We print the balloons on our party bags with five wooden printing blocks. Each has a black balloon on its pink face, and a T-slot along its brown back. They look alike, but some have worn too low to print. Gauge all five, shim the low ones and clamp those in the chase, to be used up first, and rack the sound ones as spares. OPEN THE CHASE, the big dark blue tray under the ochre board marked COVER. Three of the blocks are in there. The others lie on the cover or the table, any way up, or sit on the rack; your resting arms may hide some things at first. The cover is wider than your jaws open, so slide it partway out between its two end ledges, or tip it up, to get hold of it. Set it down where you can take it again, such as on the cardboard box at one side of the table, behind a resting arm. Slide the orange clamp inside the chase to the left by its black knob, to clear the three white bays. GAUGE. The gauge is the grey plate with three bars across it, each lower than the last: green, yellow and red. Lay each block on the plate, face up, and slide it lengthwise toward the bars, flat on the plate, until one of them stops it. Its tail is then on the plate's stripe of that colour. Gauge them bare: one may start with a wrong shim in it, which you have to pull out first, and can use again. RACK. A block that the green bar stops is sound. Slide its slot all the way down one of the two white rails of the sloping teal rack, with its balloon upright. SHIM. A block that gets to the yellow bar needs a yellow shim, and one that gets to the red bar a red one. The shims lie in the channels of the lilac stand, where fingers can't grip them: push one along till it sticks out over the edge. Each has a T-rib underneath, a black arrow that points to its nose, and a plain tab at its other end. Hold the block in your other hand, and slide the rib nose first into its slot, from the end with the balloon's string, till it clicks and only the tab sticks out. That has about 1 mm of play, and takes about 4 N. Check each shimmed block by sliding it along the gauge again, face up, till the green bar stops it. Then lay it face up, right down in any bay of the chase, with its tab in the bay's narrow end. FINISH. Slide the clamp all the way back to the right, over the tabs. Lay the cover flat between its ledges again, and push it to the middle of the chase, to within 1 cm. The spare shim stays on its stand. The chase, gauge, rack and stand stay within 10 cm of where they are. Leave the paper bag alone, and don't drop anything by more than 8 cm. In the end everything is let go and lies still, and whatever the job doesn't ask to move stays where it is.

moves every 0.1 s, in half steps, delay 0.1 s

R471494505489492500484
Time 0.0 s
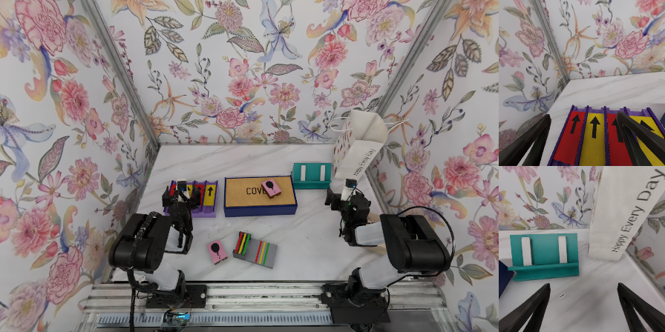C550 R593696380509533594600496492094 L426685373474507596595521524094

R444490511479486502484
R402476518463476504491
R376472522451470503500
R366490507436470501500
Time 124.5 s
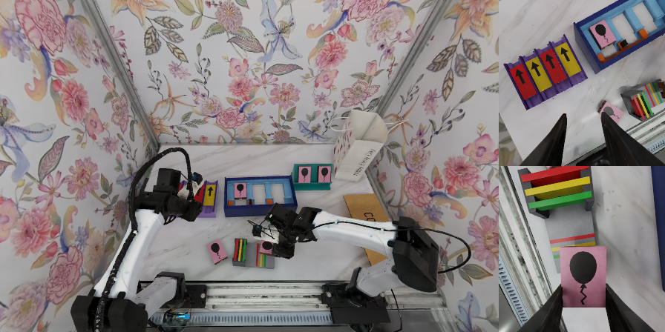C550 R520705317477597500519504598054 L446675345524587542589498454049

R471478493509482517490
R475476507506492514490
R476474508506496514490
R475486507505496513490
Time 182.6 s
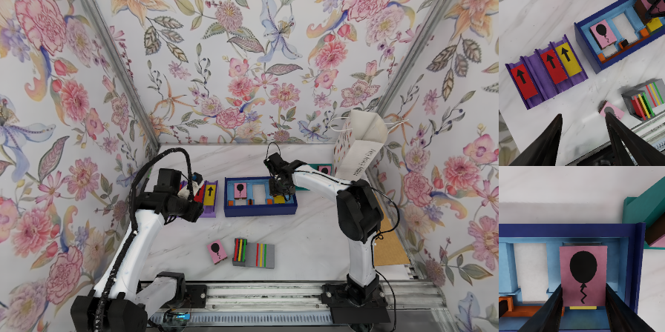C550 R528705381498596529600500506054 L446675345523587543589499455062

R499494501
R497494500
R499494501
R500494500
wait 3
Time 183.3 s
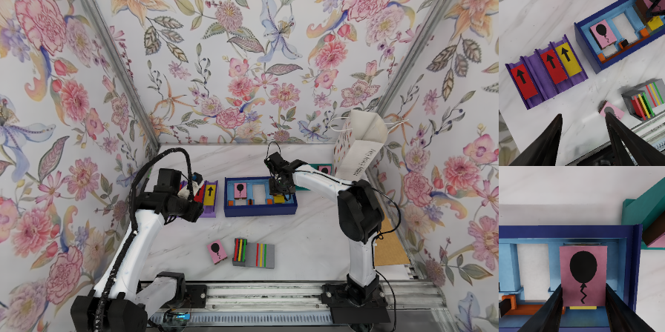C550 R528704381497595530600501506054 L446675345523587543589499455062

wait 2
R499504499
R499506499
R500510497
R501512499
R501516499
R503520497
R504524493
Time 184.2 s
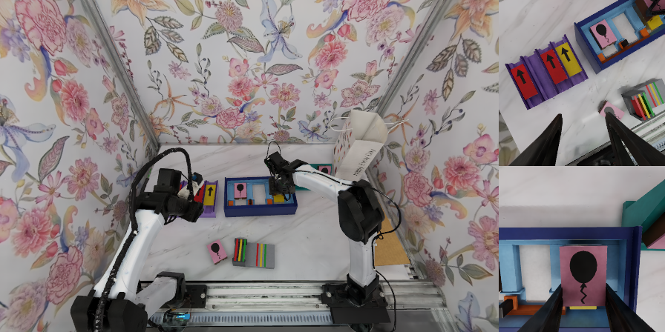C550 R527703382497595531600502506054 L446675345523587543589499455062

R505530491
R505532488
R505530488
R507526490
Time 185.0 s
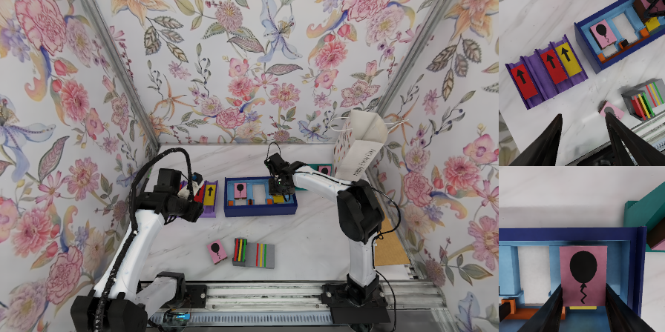C550 R527705382496595532600502506054 L446675345523587543589499455062

R505516494
R503510497
R501508499
R501508499
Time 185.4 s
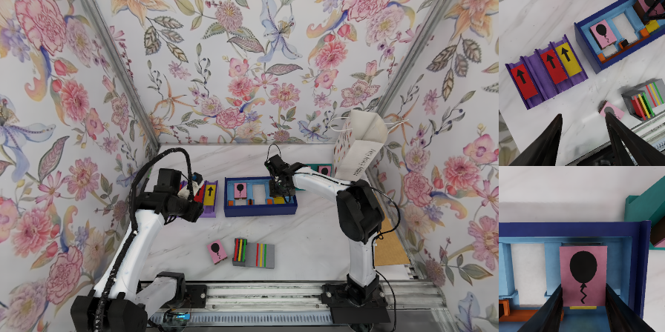C550 R528707381497595531600501506054 L446675345523587543589499455062

R501508499
R501506499
R501506499
R501506499
R501506499
R501506499
R503504500
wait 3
R501502499499500499519 L475500501500488500500
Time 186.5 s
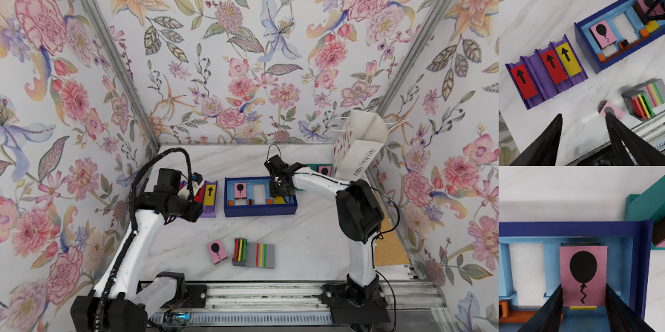C550 R528707381497595531600501506054 L446675345523587543589499455062

R501502499499500499519 L449500502500478500500
R501502499499500499514 L419500502500464500500
L404500501500458500500
L418500498500464500500
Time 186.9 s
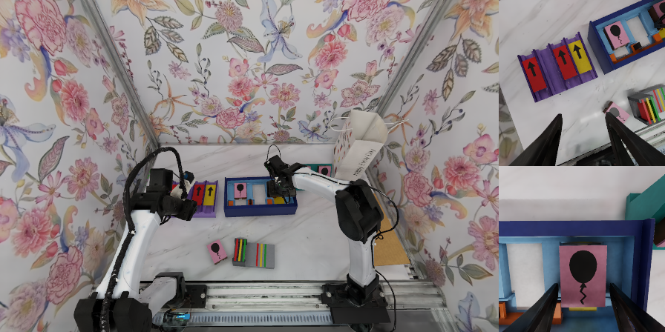C550 R528708381498595530600501506072 L438675346517587546594499466062

L433502496499470499500
R500480500 L464502494499484499500
R500464500 L483502495499492499500
R499442501 L497502497
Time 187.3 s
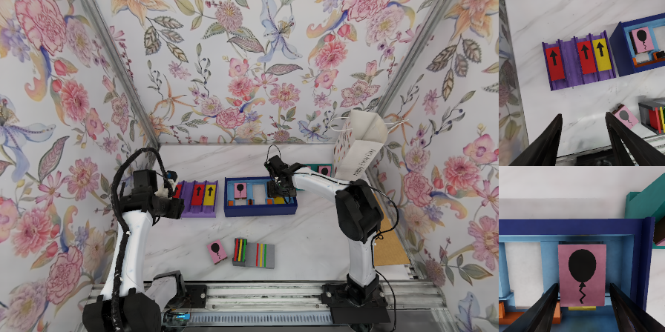C550 R528707380498596529600500506072 L428675346510587548598499481062

R496426504
R499428501 L500502497
R501434499 L499502499
R504452496 L500502497
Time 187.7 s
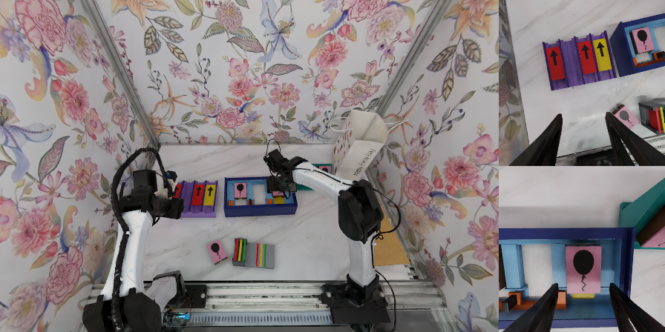C550 R528701381498596529600500506072 L428675346510587548598499481062

R504462496
R474466495506500503500
R445466495510500504500
R399468491513500504500
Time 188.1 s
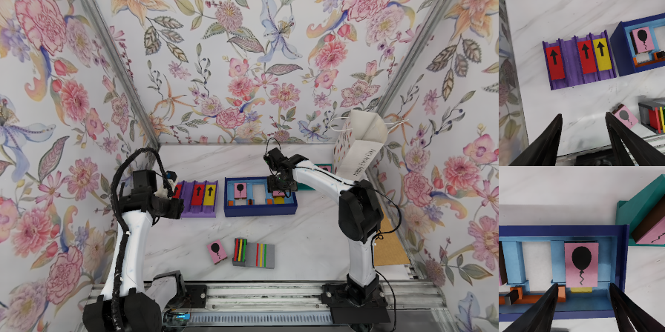C550 R527698380500596528600499505072 L428675345510587548598499482062

R373484484513500501500
R367500479511502500500
R374504474511504500500
R390498478511508500500
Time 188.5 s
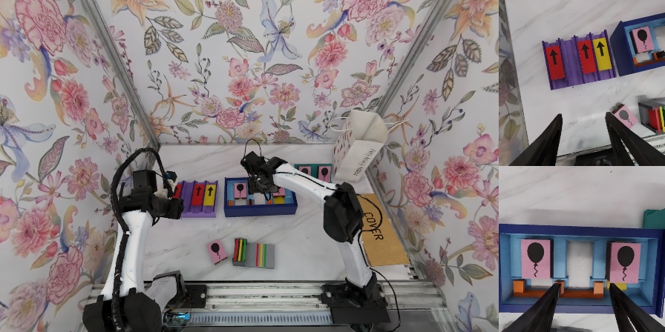C550 R506696378497594535600499510072 L428675345510587548598498482062

R399492480513508501500
R424492485511508500500
R446496485508508500500
R477496492504508498500
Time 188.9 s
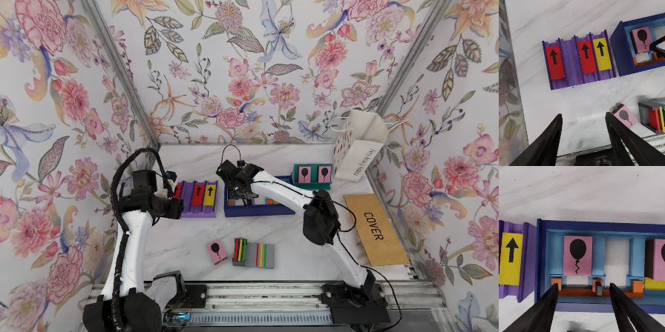C550 R487697374496592540600500510072 L428675345510587548598498482062

R496494499504506498500
R506492503504506498500
R503492503
R503492503
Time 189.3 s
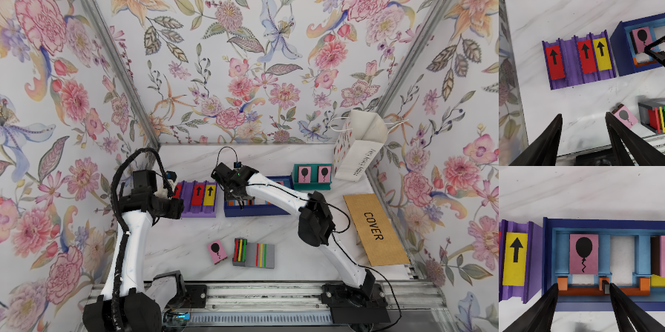C550 R486697373498591541600499507072 L428675345510587548598498482062

R501492501
R500492500
R499492501
R497494500
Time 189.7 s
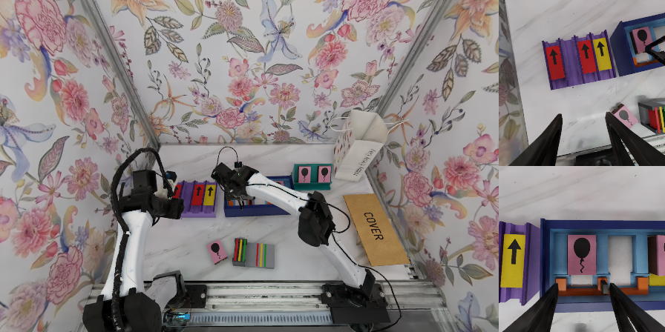C550 R486697374499591542600498506072 L428675345510587548598498482062

R497494500
R497494500
R497496500
R497496500
R497496500
R497496500
R497496500
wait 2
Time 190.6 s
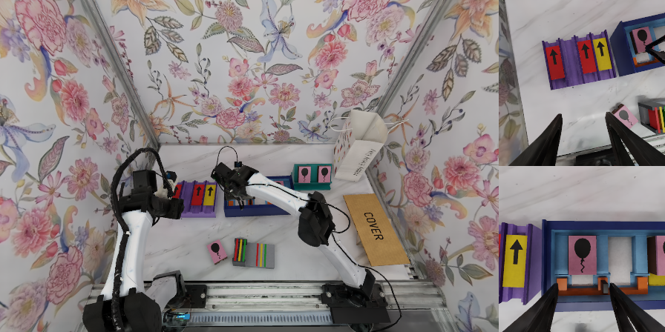C550 R486697374499591542600499506072 L428675345510587548598498482062

hold
R499514513
R495528526500500503500
R496546534
R493566537
R497570533
R501568523
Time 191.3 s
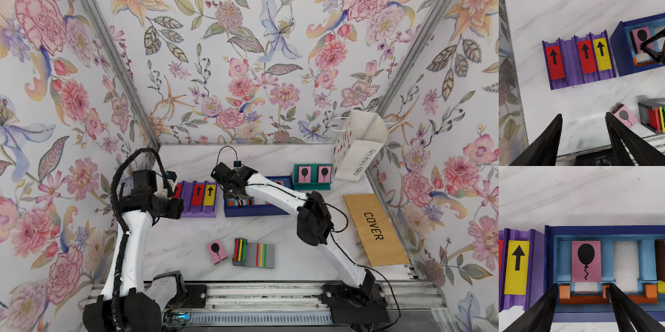C550 R484699377497590544600501505072 L428675345510587548598498482062

R503554511496496496500
R503542506494496497500
R503536506494496497500
R506536503494496497500
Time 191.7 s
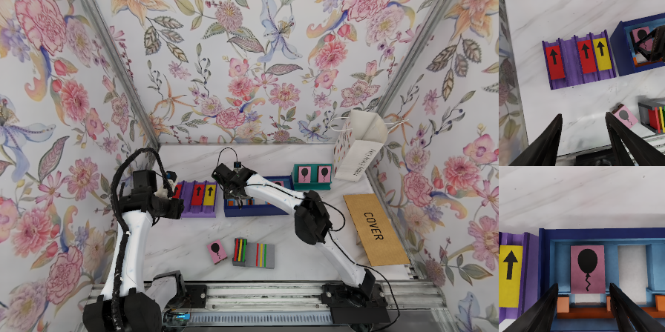C550 R484703379496589545600502505072 L428675345510587548598498482062

R507536501494496497500
R507536501493498496500
R506526503494498497500
R501514501
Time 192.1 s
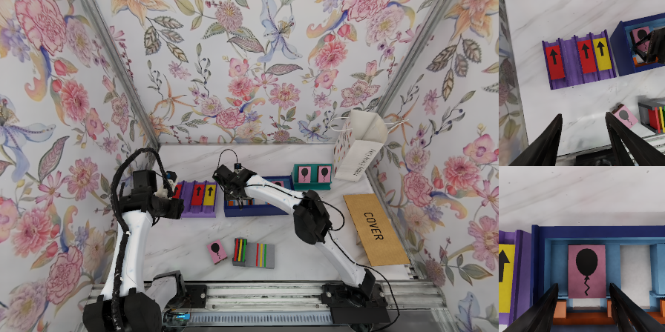C550 R485706379497590543600500506072 L428675345510587548598498482062

R497504500
hold
hold
hold
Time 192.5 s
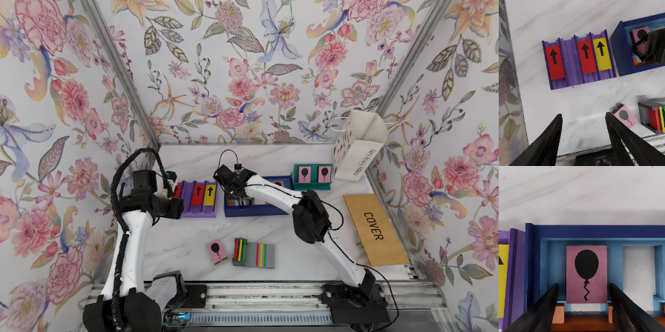C550 R485707379497590542600501506072 L428675345510587548598498482062

hold
R501502499
R506504500
R506504500
R504502498
R504498498
R507498498
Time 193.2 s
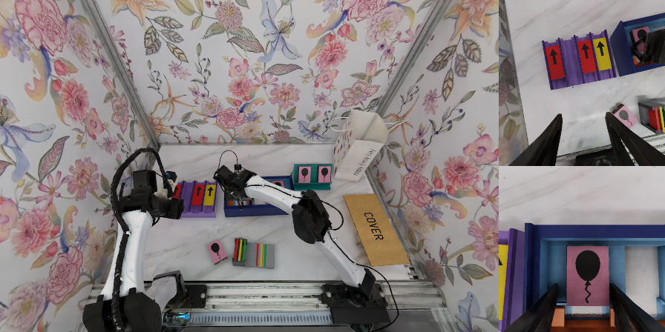C550 R484708380496590543600501507072 L428675345510587548598498482062

R507498498
R507498498
R507498498
R507498498
R507498498
R506498497
R506498497
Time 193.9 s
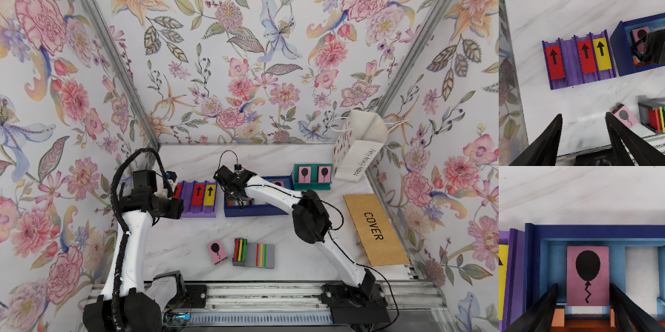C550 R484708380496590543600501507072 L428675345510587548598498482062

R506498497
R506500497
R504498498
R504498498
hold
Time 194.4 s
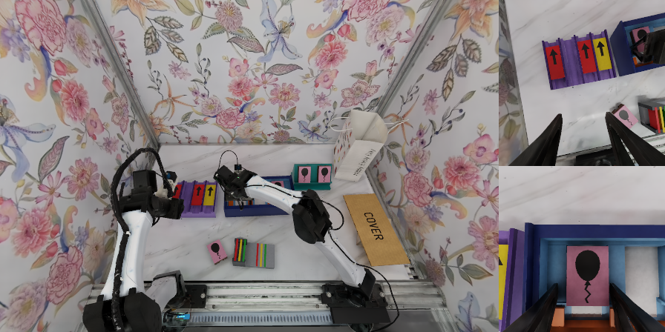C550 R484708379496590543600501507072 L428675345510587548598498482062

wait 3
R503498500501500499486
R503498500501500499486
R503498500503500500474
R500498503503500500482
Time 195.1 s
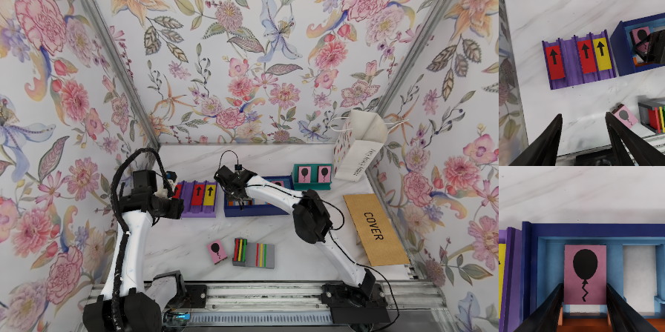C550 R485708379497590543600500506056 L428675345510587548598498482062

R496498502501500501487
R494498503501500501487
R494498503501500501487
R494498503
R494498503
R493482502
R493464502
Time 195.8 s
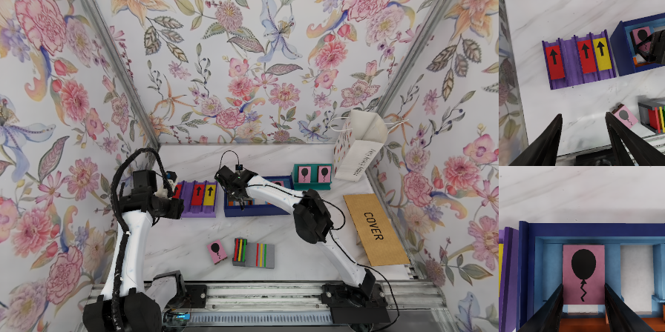C550 R486708379497590543600500506054 L428675345510587548598498482062

R492432503506500505490
R492412503509500511490
R506418470506478508490
R520418440503458508490
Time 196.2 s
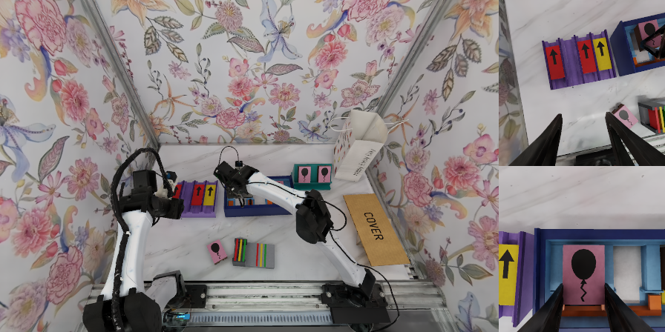C550 R486702379497591542600500507054 L428675345510587548598498482062

R530426405499434507490
R520434396498418511490
R511456388498406511490
R509476381498400511490
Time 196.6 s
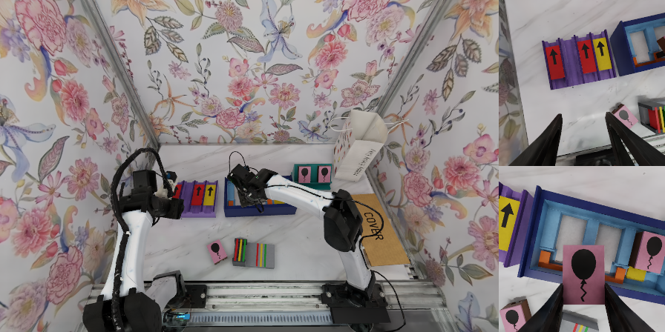C550 R498694363490593535594497534054 L428675345510587548598498482062

R512488375499396513490
R516492373502396515490
R516498373504394520490
R517506372507394522490
